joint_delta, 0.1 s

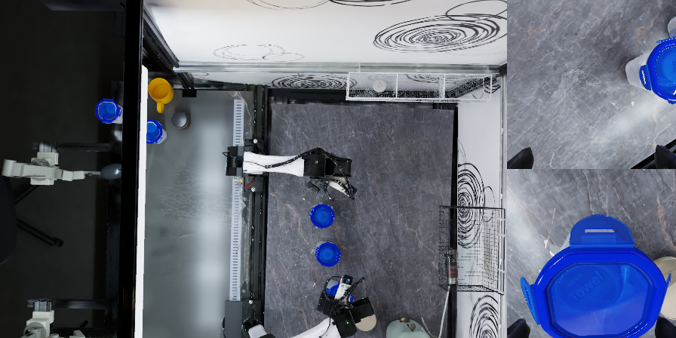R joints 23 100 89 -77 0 -52, 303 -176 157, 5 2 -100, 96 -27 4, 93. L joints -2 74 79 -76 11 31, 261 261 233, 29 -21 -93, -57 -82 1, 94. Camera 23 256 2016, -1 2 -100, 100 2 -1

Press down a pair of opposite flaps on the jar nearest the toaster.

R500519510500500500501 L500500500500500500501
